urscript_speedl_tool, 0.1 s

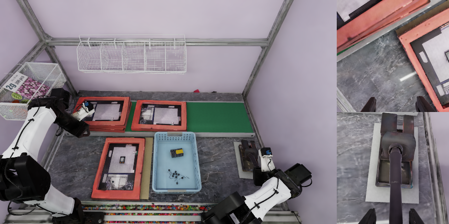R 403 762 287, 10 78 62, 99 -9 -4, 35. L -382 688 439, 13 97 21, 87 -1 -50, 47. Camera 873, 1 78 63, 100 -1 0

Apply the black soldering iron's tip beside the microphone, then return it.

speedl(in_tool([-0.008, -0.012, 0.015, 0.05, -0.02, -0.03]), a=5) # right
rq_move(157) # right
speedl(in_tool([0.000, 0.000, 0.000, 0.00, 0.00, 0.00]), a=5) # left
rq_move(124) # left
